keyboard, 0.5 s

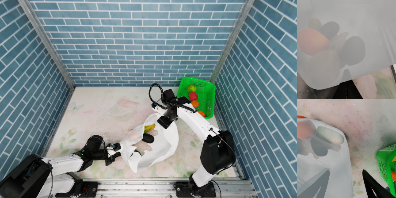R 104 733 444, -15 96 23, 63 -9 77, 74. L -148 845 288, 81 55 21, 23 2 -97, 0. Camera 880, 1 77 64, 100 -1 0

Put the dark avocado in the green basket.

R> a77 f41 s63 q11 z5
